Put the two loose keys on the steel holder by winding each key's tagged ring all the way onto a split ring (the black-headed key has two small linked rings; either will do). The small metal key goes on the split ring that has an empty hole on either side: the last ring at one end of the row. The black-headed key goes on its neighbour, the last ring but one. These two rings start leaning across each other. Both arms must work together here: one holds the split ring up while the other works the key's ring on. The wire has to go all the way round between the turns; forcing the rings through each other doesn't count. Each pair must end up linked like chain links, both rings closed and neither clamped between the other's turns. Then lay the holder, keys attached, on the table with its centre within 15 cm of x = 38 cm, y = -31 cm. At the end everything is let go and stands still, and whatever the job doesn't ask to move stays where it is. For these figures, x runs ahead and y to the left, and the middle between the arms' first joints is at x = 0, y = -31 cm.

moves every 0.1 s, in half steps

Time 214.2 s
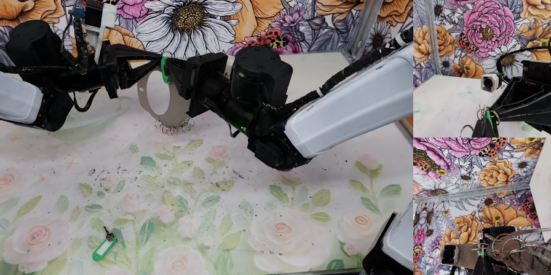C545 R483565372429491570481598494002 L480564371598492519518496402003

R516418507499496516500 L518416505511492475500
R516416505499496516500 L518414503509490474500
R516418503499496514500 L518416503509490474500
R516418501499496514500 L518418501509490474500
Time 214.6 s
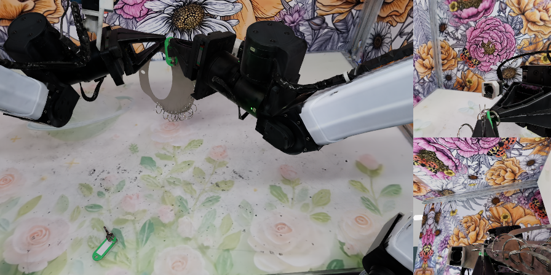C545 R485557373429489570478597493002 L482557372596483521520497402003

R514416501499494516500 L518414501509492474500
R514416499499494516500 L516416499509492474500
R512418499499494516500 L516418499507492474500
R510426497499494514500 L514424499507492476500
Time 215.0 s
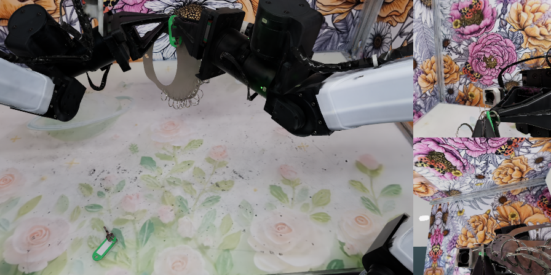C545 R488547373429487569475596492002 L485547372594473522523499403003

R510430497501492514500 L514428497505492476500
R508436494501492512500 L512434497505494478500
R506440492501492512500 L510438497505494480500
R502452492501494510500 L508448494505496484500
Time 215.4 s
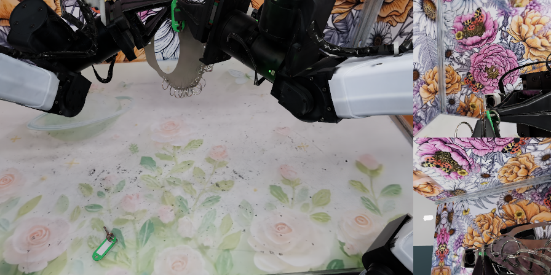C545 R490541373429486569472596491002 L487541373591466524525499403003

R500462492501494510500 L504460496503496488500
R498472494502494508500 L502468496503496490500
R496472494502494508500 L502472496502496492500
R496472494502494508500 L502472496502496492500
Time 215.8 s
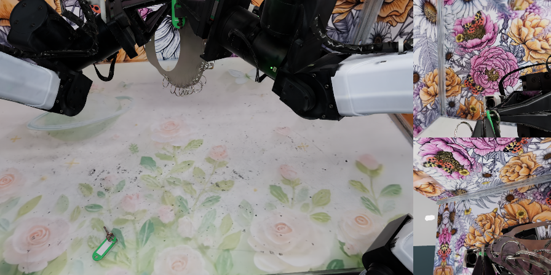C545 R490540373429485569471595491002 L487540373591465524525499403003

R496472494504494508500 L502472496502496492500
R498476492504494508500 L502476496502498492500
R498484494502496506500 L502482496
R496490494 L502490498
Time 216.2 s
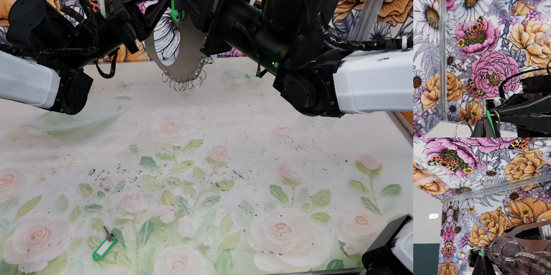C545 R490537373429483568469595492002 L487537372589462525526499404003

R496494496 L500494498
R494496496
R494498496
R494498496
R494500496
R494500496
R494500496
R494500496
R496500496
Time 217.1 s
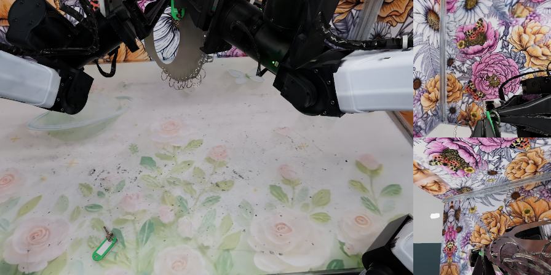C545 R490536373429482568468594491002 L487537372589461525526499404003

R496500496
R496500496
R498496492498504506500 L504498496500506502500
R503492488495510514500 L507492490500510502500
R505488484495516520500 L509488486500514502500
R507492482493518524500 L511490485498518502500
R509496484491520526500 L513496487494518502500
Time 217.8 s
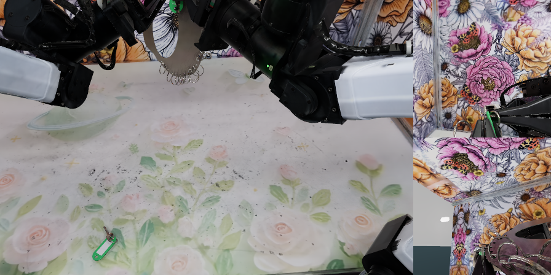C545 R491533371434477571460592493002 L488533370590460519522502402003

R511500487491522526500 L513498489492520504500
R511504489489524525500 L515504491492520504500
R513508491489524525500 L516506493490520505500
R510518499489518515500 L514516501490514505500
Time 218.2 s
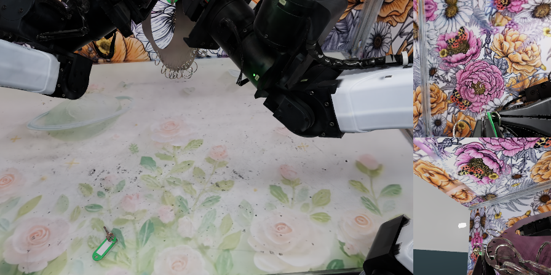C545 R492528366445467576446584497002 L488528366591459509512505401003

R508528508490514507500 L514526509486508505500
R505536514488512499500 L511534515484504505500
R505538516490510497500 L511536519484504505500
R507534514490510495500 L511536519486502505500
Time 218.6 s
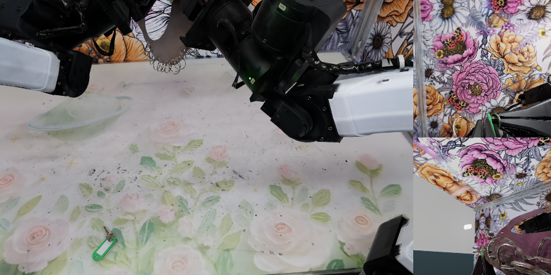C545 R492528366447466577442582496002 L489527365591459508510504401003

R505536516490510495500 L511536519486502505500
R503536516490510495500 L509536517488502505500
R503534514492510496500 L509532517488502505500
R501526510494508496500 L507526510492502506500
